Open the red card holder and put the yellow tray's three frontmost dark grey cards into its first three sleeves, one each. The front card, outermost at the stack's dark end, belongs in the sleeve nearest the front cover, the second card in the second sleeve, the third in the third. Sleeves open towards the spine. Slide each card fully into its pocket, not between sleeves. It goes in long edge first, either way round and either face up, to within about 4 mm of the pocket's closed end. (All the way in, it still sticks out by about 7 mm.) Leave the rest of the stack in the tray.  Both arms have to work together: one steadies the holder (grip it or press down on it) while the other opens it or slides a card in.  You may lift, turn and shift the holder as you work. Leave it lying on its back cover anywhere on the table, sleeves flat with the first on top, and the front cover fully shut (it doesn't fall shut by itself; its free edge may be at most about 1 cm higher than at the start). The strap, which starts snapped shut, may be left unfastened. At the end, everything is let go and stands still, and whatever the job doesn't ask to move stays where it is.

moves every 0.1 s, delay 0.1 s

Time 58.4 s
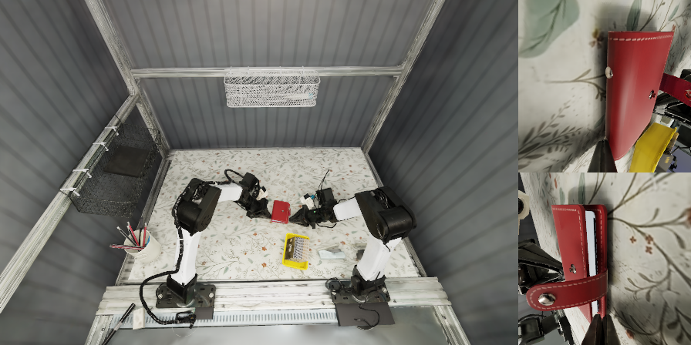C550 R527715364420558513557581489000 L506716368569571486571430489000

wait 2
R498500500
R497500500
R495500501
R495500502
R495500504
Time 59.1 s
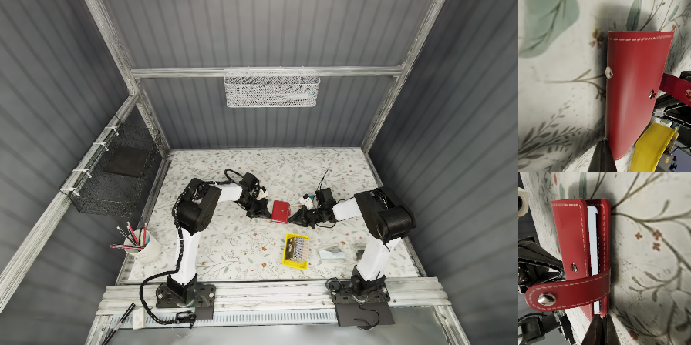C550 R526715364420558512557581488000 L506716368569571486571430489000

R495501505
R496499505
R497498505
R497497505
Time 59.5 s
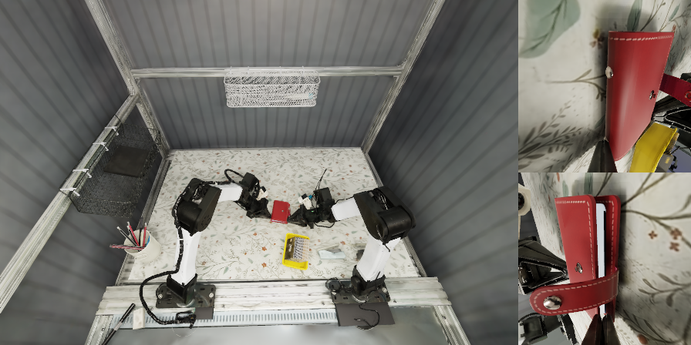C550 R525714364419558511557581487000 L506716368568572486571430489000

R496495505
R496495505
R497495505
R497496505
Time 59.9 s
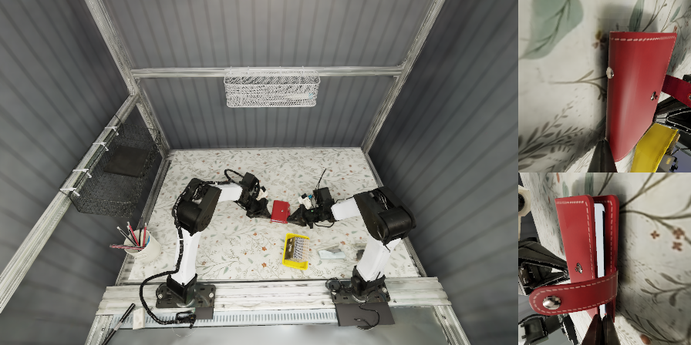C550 R525714364420559511557581487000 L506716368568572487571431489000

R498497504 L501499499
R498497504 L501499499
R498497504 L501499499
R498498504 L501499499
R498497505 L501499499
R498498504 L501499499
R498498504 L501499499
R498498504 L501499499
R498498504 L501499499
R498498504 L501499499
R498497504 L501499499
R498497504 L501499499
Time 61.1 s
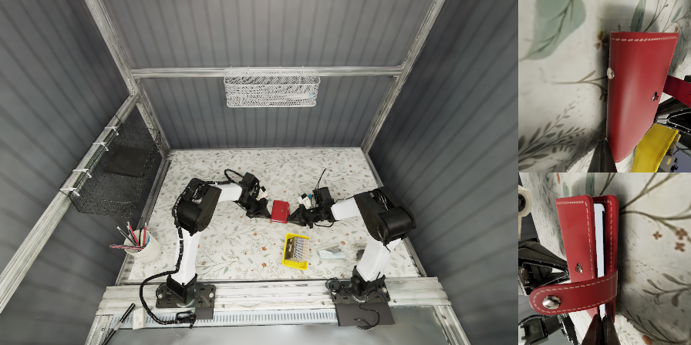C550 R524714364420559512558581486000 L506716368568572487571431489000

R498497504 L501498499
R499497504 L501498499
R499497504 L501498499
R499497504 L502499499
R499497504 L501498499
R499497504 L501498499
R499497504 L501498499
R499498503 L502498499
R499498502 L502498499
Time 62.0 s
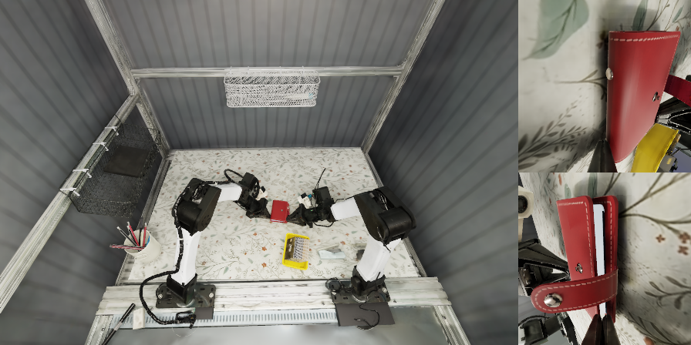C550 R524714365420559512558581487000 L506716368568572486571431489000

R499498502 L502498499
hold
R503503497
R504505495497501499500
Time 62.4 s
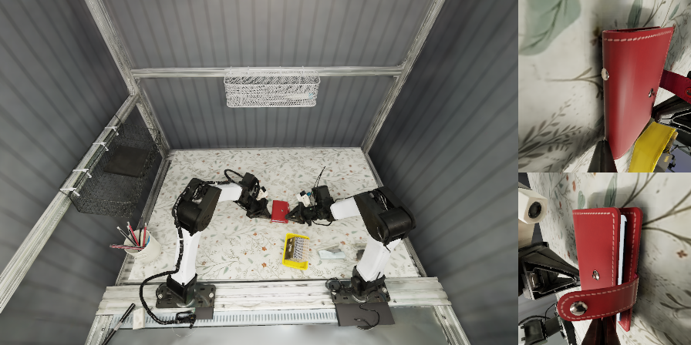C550 R523712366419557514556582491000 L506716367569571485570430489000

R504506495497501499500
R505506494496501498500
R505506494496501498500
R505507493496501498500
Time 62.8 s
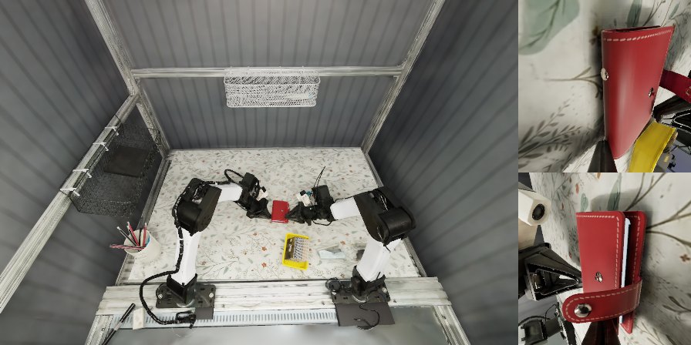C550 R523711367419557515556582492001 L506716367569571485570430489000

R505507493496501498500
R505508493496501498500
R505508493495501498500
R509506493496499498507
R513504492496498498507
R514504492496498498506
R514503490495496498506
R514504489495495498505
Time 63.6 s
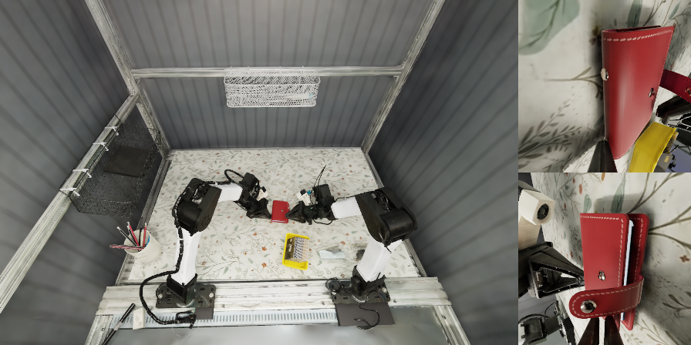C550 R524710367419557514557582494006 L506716367569571485570430489000

R512505488494495499500
R511507486494497499500
R509509485494498499500
R507510486494498499508
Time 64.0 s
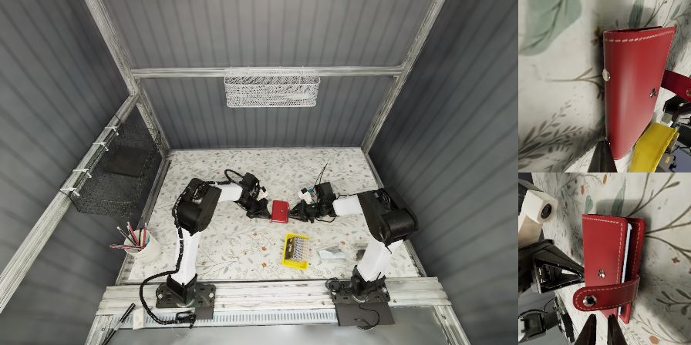C550 R525710367419557512557582496009 L506716368568572486571430489000

R506511487494499499508
R506512488494499499508
R505513488493500499500
R505513488493500499500
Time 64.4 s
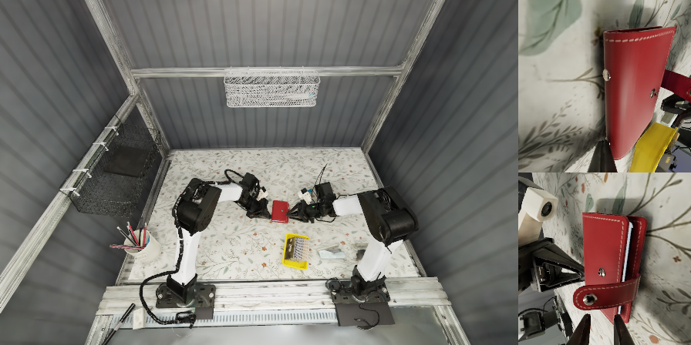C550 R525710367419557511557582496018 L506716368568572486571430489000

R505513488494500499500
R506513489493500499500
R507514488493500499500
R507514488493500499500
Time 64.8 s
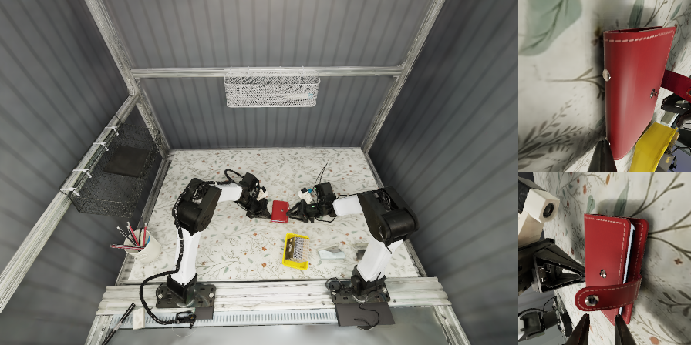C550 R525709368419557512557582497018 L506716368568572486571430489000

R507514488493500499500
R506514487493500499500
R506514487493500499500
R506514487493500499500
R507514487492500498500
R507515487492500498500
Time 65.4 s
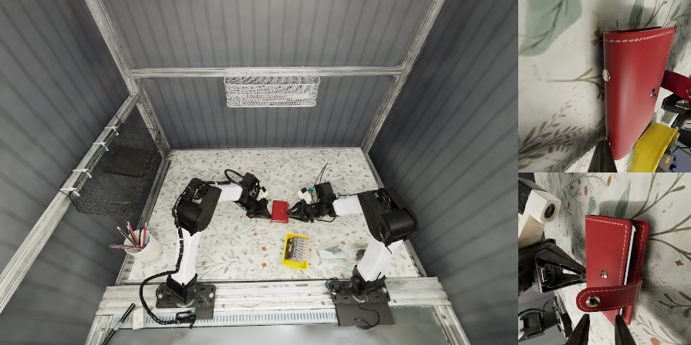C550 R525709368418557512557582498018 L506716368568572486571430489000

R507515487492500498500
R507515487492500498500
R507514487492500498500
R507515487492500498500
R506514487492500499500
R505513487493500499500
R505513487493499499500
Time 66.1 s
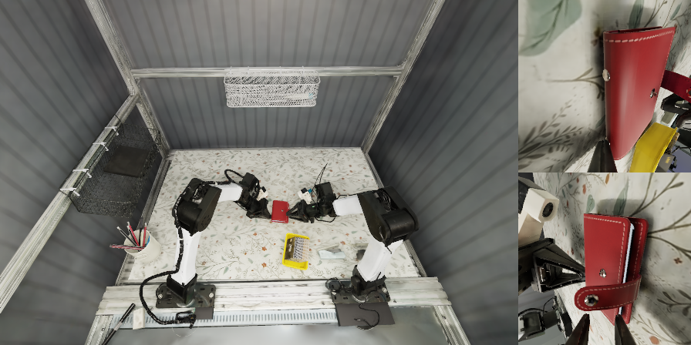C550 R525709367418557511557582497018 L506716368568572486571430489000

R505514487493499499500
R505514487493500499500
R506514488493500498500
R506514488493500498500
R506514488493500498500
R506514488493500498500
R506514488493500498500
R505513489494500499500
R504510491495500499500
R502504495
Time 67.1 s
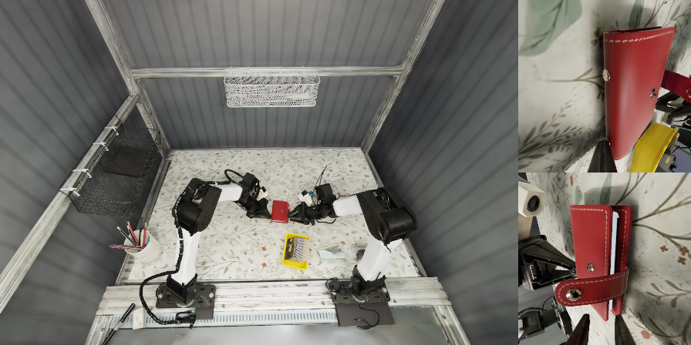C550 R526713365419559509558581492018 L506716368568572486571430489000

R500501498
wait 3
R499499499
R497498499
R495498499
R493498500
R493498501
R491498502
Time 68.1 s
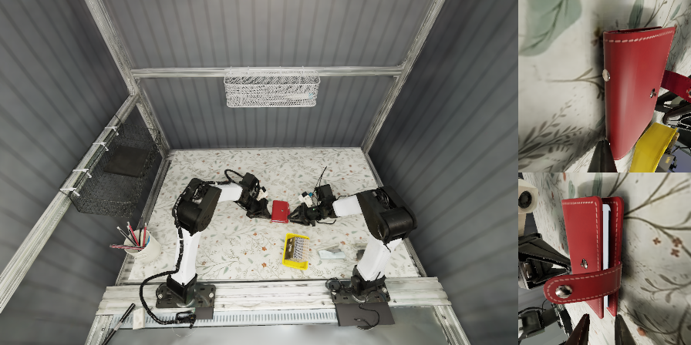C550 R526713364419559508558581492018 L506716368568572486571430489000

R490498504
R490498505
R492496506
R494493508
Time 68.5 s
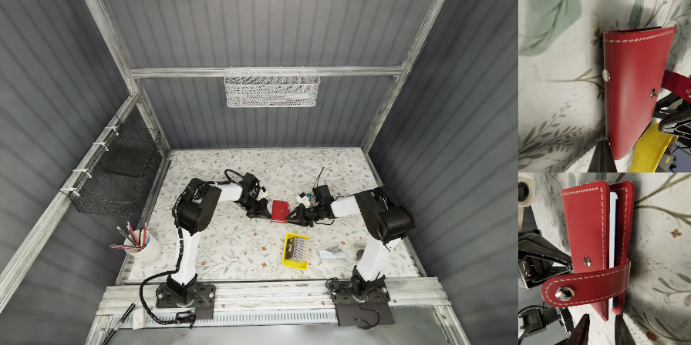C550 R524713363419558506558581491018 L506716368568572486571430489000

R495491509
R495489509503502500500
R495489509503502500500
R496490508503502500500
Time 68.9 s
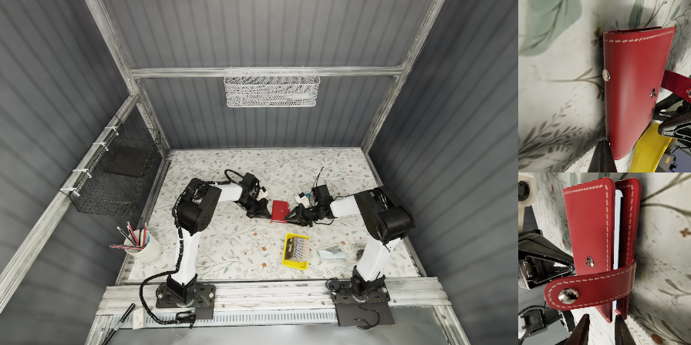C550 R523713363419558506558581490018 L506716368568572486571430489000

R497490509503502499500
R497490509503501499500
R497490509503501500500
R497491508504501500500
